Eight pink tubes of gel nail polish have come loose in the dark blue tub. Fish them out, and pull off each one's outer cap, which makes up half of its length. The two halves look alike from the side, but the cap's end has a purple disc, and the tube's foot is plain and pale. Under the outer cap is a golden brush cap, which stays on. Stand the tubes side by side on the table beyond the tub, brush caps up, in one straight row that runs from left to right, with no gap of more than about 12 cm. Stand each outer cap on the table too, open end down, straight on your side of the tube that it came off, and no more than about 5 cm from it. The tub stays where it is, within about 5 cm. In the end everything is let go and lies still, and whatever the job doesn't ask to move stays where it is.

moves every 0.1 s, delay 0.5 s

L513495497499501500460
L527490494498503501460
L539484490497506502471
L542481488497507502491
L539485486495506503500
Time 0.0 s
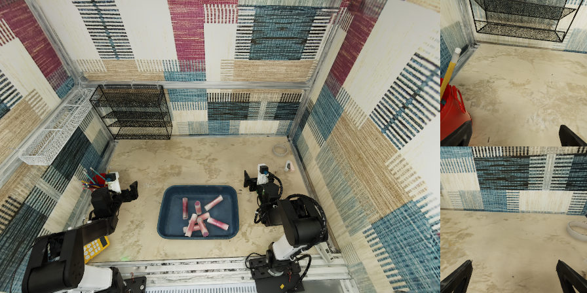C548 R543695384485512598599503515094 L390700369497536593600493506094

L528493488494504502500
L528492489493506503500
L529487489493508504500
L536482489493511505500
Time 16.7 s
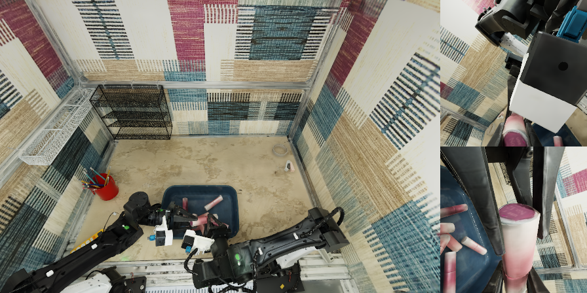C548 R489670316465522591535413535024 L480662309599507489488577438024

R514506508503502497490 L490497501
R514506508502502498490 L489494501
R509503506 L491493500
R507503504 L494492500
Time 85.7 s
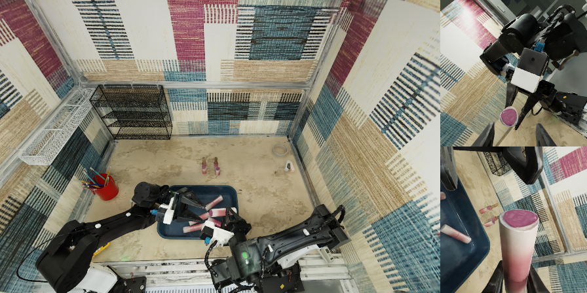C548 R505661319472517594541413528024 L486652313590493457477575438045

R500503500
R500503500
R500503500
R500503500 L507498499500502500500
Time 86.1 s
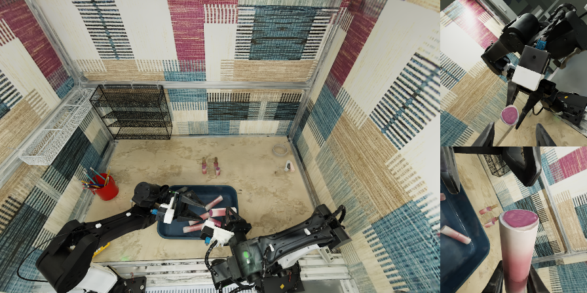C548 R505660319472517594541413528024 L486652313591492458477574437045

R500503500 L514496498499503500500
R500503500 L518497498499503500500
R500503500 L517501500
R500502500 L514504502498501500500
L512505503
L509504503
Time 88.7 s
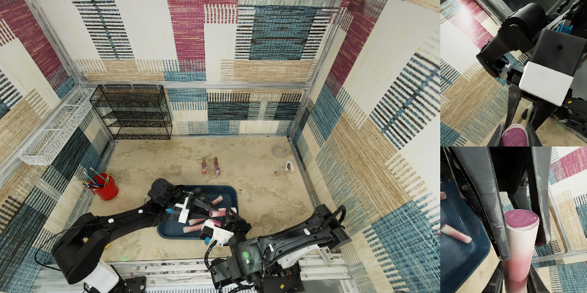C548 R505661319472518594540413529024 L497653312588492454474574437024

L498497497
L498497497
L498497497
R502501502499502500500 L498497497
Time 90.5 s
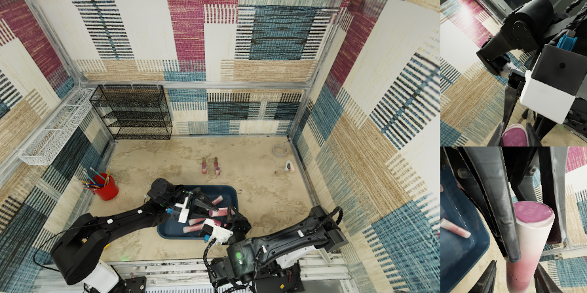C548 R506662320477521595540413528041 L497653312589491455475574437024

R500500500500499500460
R500500500500499500460
R500500500500499500476
R500500500500500500476
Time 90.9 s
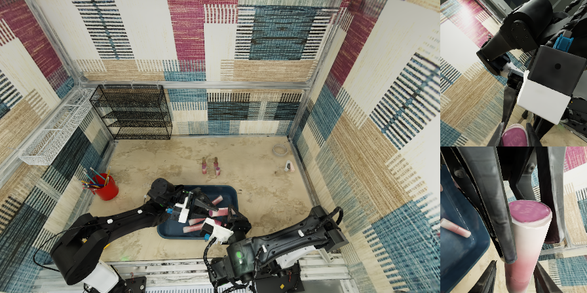C548 R507663320478521595540413529041 L497653312589491455475574437024

R500501500500500500476
hold
hold
R505504501501498500490 L495497500
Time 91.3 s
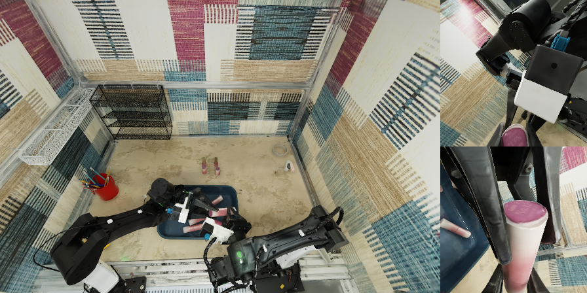C548 R507662320478521595540413529024 L497653312589492454475573437024

R510506503502497501490 L491495498
R516510505503496501490 L485491496
R521513506502496498490 L480489493
R523515507501496496490 L474488492
R522514507500498493490 L474487491505502499490
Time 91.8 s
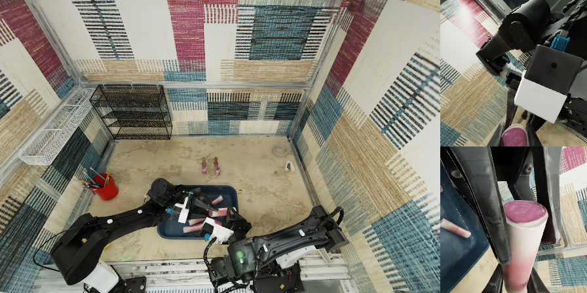C548 R506662320477521595541413529024 L497653312589492454475573437024

R520511507501499493490 L473487493507502498490
R508507502501499495490 L484500496502502501490
R506509502501499496490 L490511501497503504490
R506509502501500497490 L490513503495502504490
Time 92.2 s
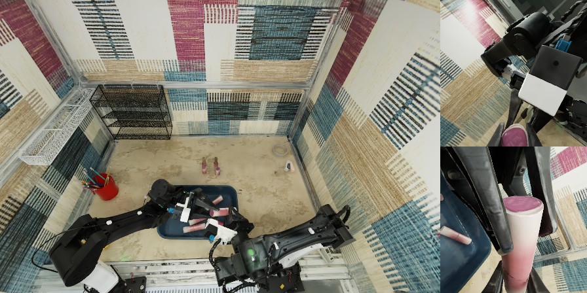C548 R509664321471517594545416529024 L497652312590490458475569432024

R507507502 L490513503495502504490
R507506502 L491514504495502505490
R506506502 L494516504494502505490
R505504502 L497518504493502506490
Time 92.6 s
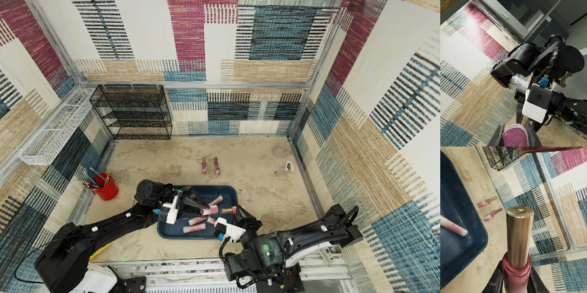C548 R515666323471518594540413529024 L490644311589490456479577440024

R503503501 L499518504493502506490
R502502501 L500519504493501506490
R502503501 L500519505493501505490
R502503501 L501518505493501505490
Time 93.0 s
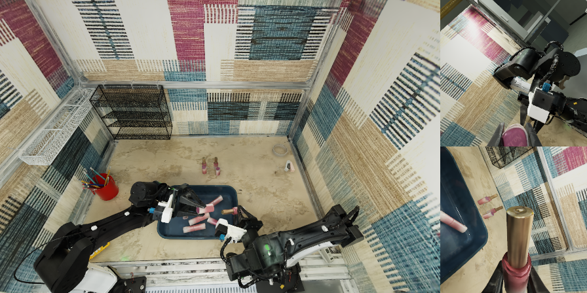C548 R516667323471518594539412529024 L487643311589490456480579442024

R501502501 L501516505494501505490
L500510502496500503490
L500504501
L500502500
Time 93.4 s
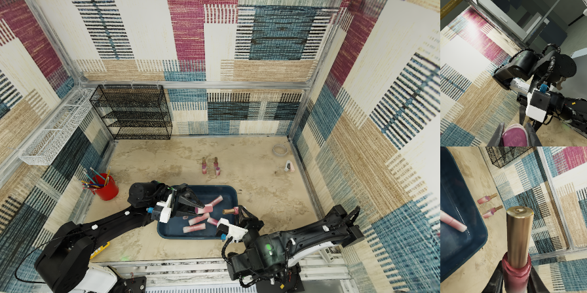C548 R517668323471518594539412529024 L486643311589490455479578441024

hold
hold
hold
hold
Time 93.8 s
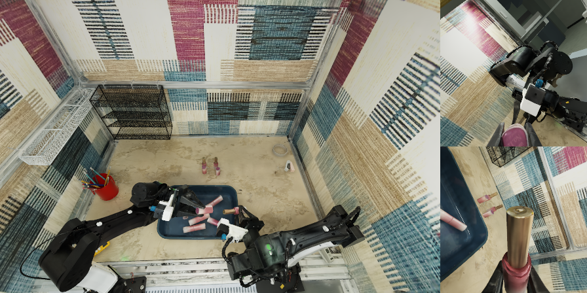C548 R517668324472518594539413529024 L487647312589491455475574437024

R501500503499500500490 L494503506496493500490
R501501505497500501490 L488507512492487501490
R501501508494499502490 L483509517488480502490
R497502508493498501490 L482506520488477501490
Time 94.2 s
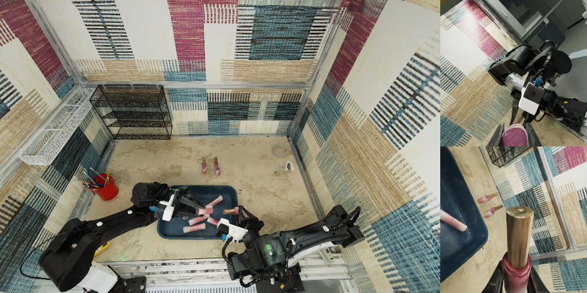C548 R517668324472518594539413529024 L487648312589491455475573437024

R494504510490497501490 L483507522487476501490
R490504512488496501490 L483511525485476501490
R489506519484496502490 L483513527484476502490
R488506524480496505490 L482512526485475502490
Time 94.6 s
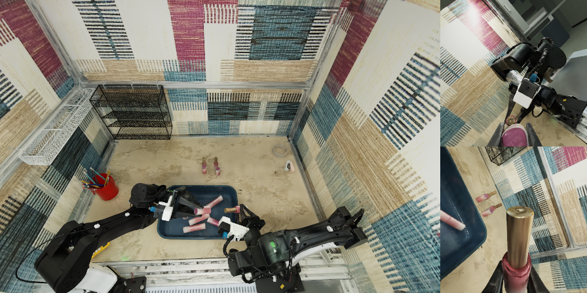C548 R519668326473519594542414529024 L483651314593491464479568429024

R486507530477497508490 L482510525486475502490
R481505531476495511490 L481511524486475502490
R476500532478491514490 L481513526485475502490
R474497533480488517490 L480514526485475502490
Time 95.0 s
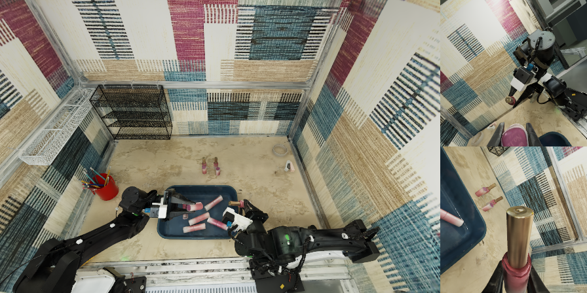C548 R523670332479528593546418535024 L477655320599490488496556417024

R473495533482483519490 L479514526485475502490
R472493535484480520490 L478513525484475502490
R470492537487476521490 L479512523485476502490
R468491538489474521490 L480513522485477501490
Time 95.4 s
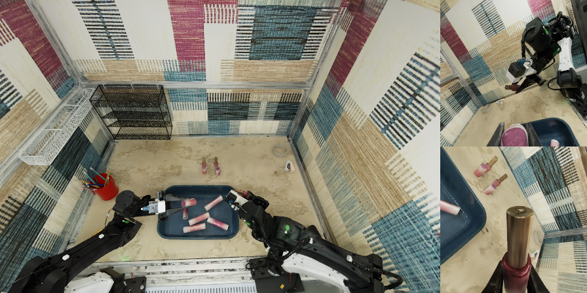C548 R528675344489550586553429548024 L471659326599494514515543411024

R468487531494476519490 L483511518488482501490
R467485532497476520490 L484511518488483501490
R469486536498477520490 L483509517489483501490
R473488536499479519490 L484504515491484500490
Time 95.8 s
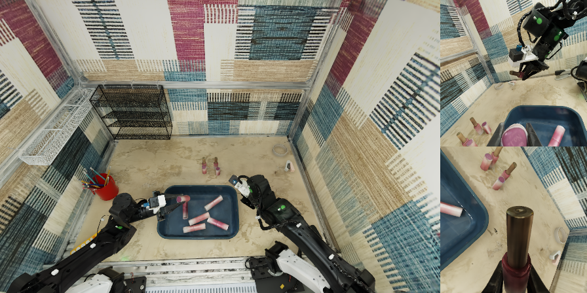C548 R529681356482568571559449563024 L465664333593501537535531412024

R474490539500480519490 L484502515492483500490
R473491538501479520490 L483500516492482499490
R474489538502480520490 L485498516493483499490
R474492539502481521490 L485496517493483499490
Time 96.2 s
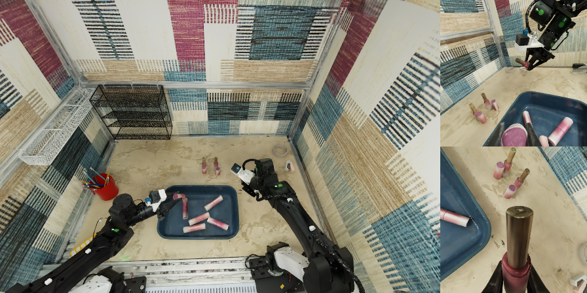C548 R526684367462572558555467577024 L461670338584512552549521416024

R474492539503481523490 L485494517494483499490
R475492535504483522490 L488490516496485499490
R476495536504484523490 L488490517495484499490
R475495536504484524490 L487491518494483499490
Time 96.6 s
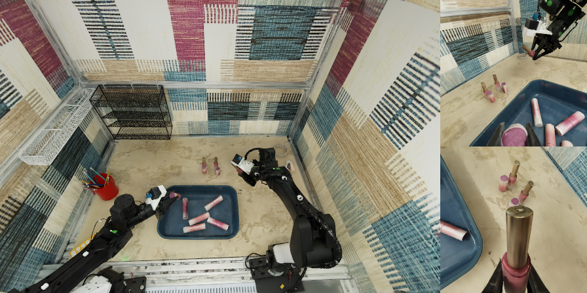C548 R524689379446570547549481585024 L455675342573521565563513424024

R477493533505485523490 L489491517495485499490
R478498531505486524490 L488494517494484499490
R477501529505486525490 L487497517493483499490
R478501528505488524490 L489494517494485499490
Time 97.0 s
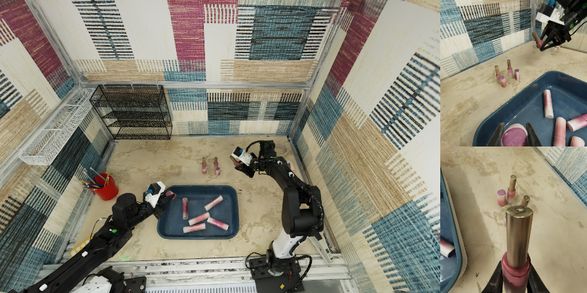C548 R520693390431561539542491590024 L450679346561531573575508434024

R477508522503486522490 L489494517494484499490
R477512516503484521490 L489494518494483499490
R477511513504484520490 L490494517495484499490
R478518506502482517490 L487496518494482499490
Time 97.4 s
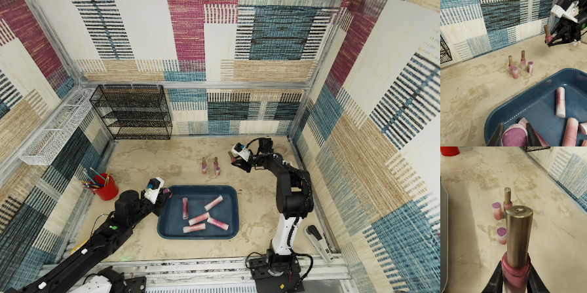C548 R516698401418548532535496594024 L445682349548540578584505446024

R479521500502481515490 L486497519493481499490
R481514498502483512490 L489495517495484498490
R483516492501486510490 L490495517495485499490
R485515489500489509490 L490495515496485499490
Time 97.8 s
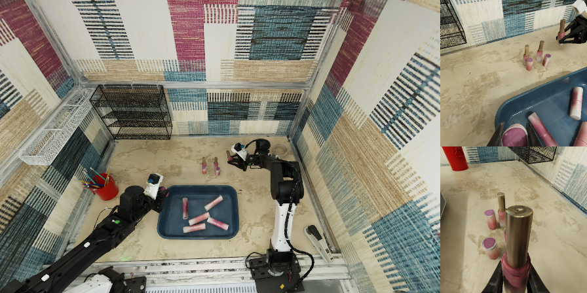C548 R512707408410535525527500596024 L441685353534550580592502460024

R487513491500491508490 L492493515497487499490
R489513493500492507490 L495491512500490498490
R490510495501493507490 L499489509502494498490
R490506496502493507490 L501487508503497497490
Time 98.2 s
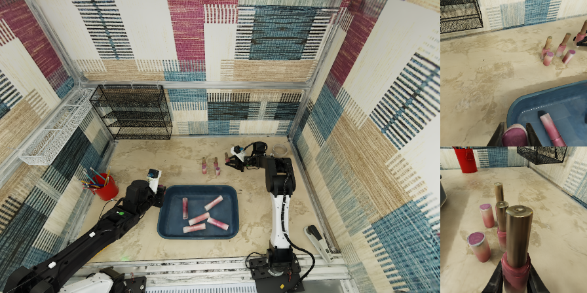C548 R509716410405528516517501599024 L436688356520558579597502475024

R490502496501494507490 L503486509504498497490
R491502495500495506490 L504485509505499497490
R491502495499495505540 L505485509505499497490
R491502494499495505540 L504486509505499498490
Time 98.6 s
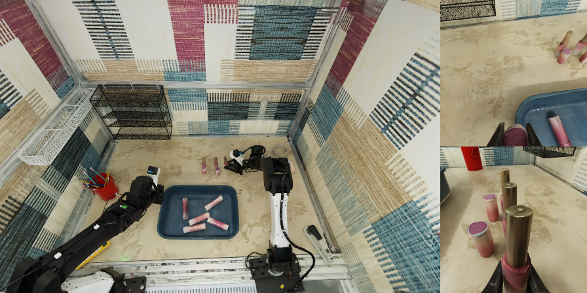C548 R508721409404526513514502599024 L433690358510564577599502485024

R491502494498495505536 L504490507504499498490
R492502494498495505506 L503494504503500499490
R493501495498496504500 L503497502
R495498497499497503500 L502498501
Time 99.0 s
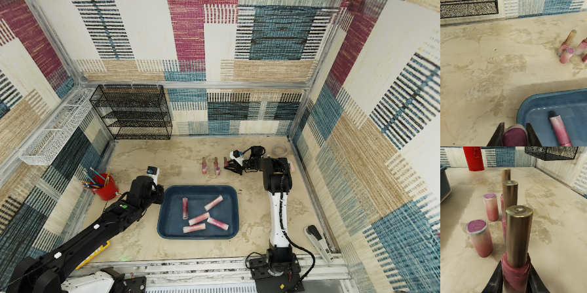C548 R508721409404525512513499599031 L433689358510563577599501486024

R498497498
hold
R502499501
R504498504
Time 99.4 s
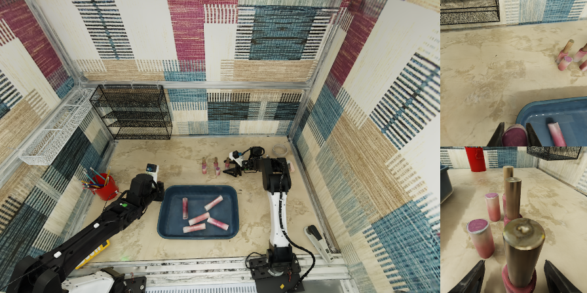C548 R506723408403523509510501600067 L434686360510561579599500487024

R506497506
R508497507
R508498506
R508500504
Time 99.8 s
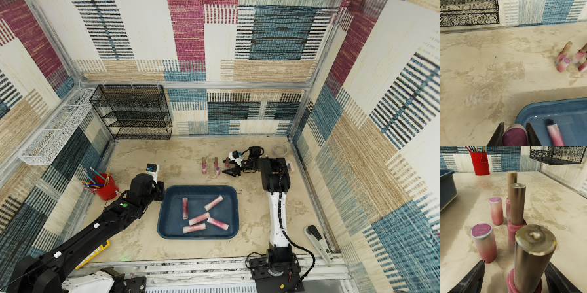C548 R506722408402521508508502600067 L434686360511560579599500487024

R508502502
R507502501
R506502501
R506502502
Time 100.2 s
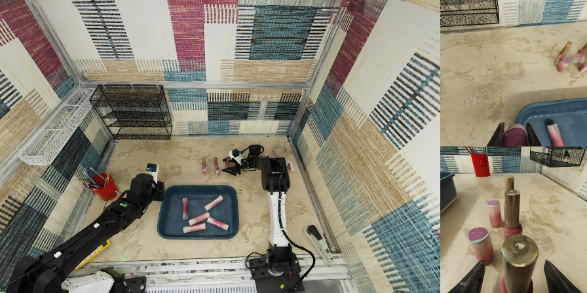C548 R505720410402520506507501600067 L434686360511560579599500487024

R506502502
R505501502
R503501501
hold
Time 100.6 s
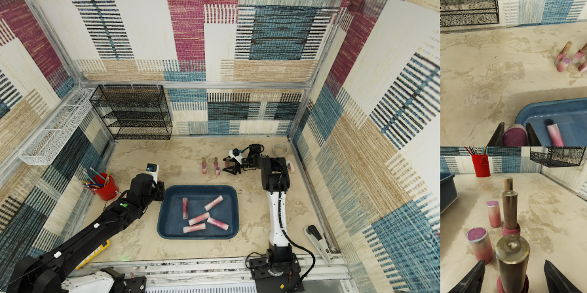C548 R506720410402520506507502600067 L434686360511560579599500487024

hold
hold
R510498499 L512501505
R520494498 L524501510500501500490
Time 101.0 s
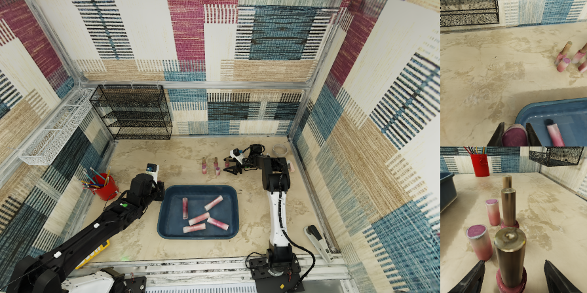C548 R507720410402521507508502600067 L434686360511560579599500487024

R525484497 L535501516
R526476496501501500500 L537500518501500499490
R522471492 L536498520
R511475491 L522497514502498498490
R507460494502499500500 L522497514502497498490
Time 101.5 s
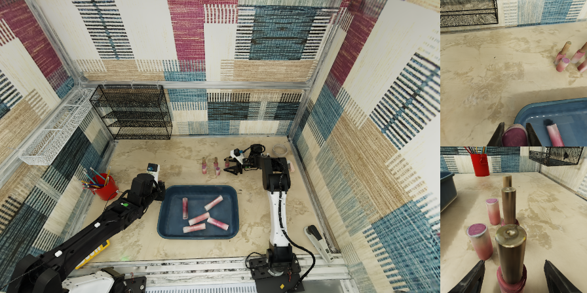C548 R509720410403521507508501600067 L438686361512561578599501484024

R505450494503500499500 L525498515502497498490
R506437495505501499500 L535498519501498498490
R506443499506501499500 L525500513
R509444495508503497500 L523501513500498499490
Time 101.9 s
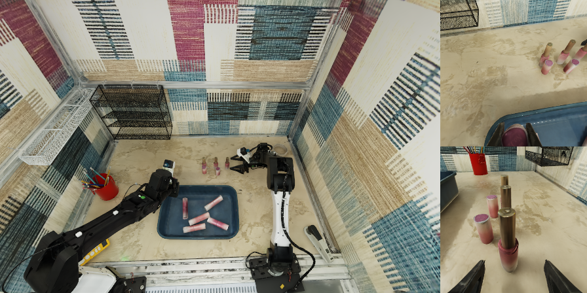C548 R518717410403522509510502600067 L451687366514561578598502480024

R512450489507504495500 L524502514
R514450482507505493500 L533503517500499500490
R511460486506504494500 L523506510
R513467481507506492477 L521507509
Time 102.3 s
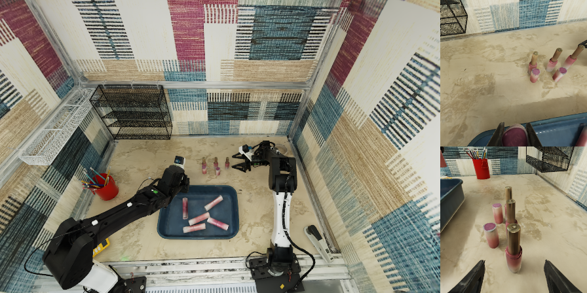C548 R519706409403523510510500600067 L462687371516560578598501479024

R515475475507507491477 L523506512498498501490
R519477469508509489487 L533505517
R515476482509507491500 L523508510
R516477482511507491500 L521511508497499501490
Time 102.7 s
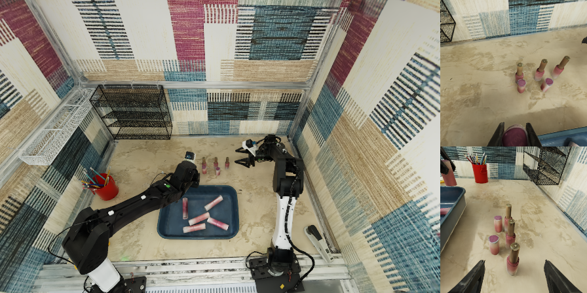C548 R523693407404525515513491599067 L473686376518559579597501478024

R516483479511507490500 L522510510497499502490
R519488470511509489500 L531508515
R515486479510507491500 L523509509
R516484480513507490500 L522513508497499502490
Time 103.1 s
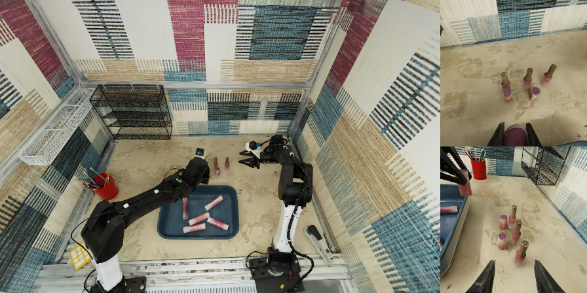C548 R527687398408531522519486597044 L484685381519558580597500477024

R517486478513507489500 L522513510497499502490
R520489470513509488500 L530512516
R521486471514509488500 L530522516497500502490
R520485473514508488500 L527532516497500503490
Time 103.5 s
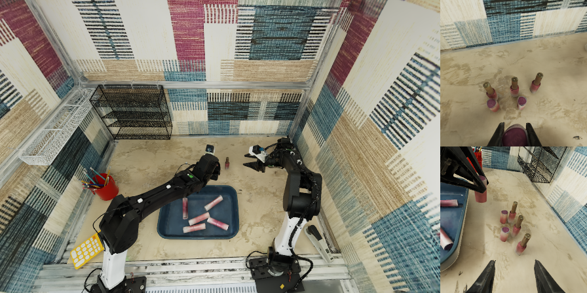C548 R532684390412536531524477594044 L494685386521557580597499475024

R518488475513508489500 L522538516496499504490
R515492478511506490500 L514545516496499504490
R512494481509505491500 L507548515496499503490
R510495486507504492500 L501545511497499503490
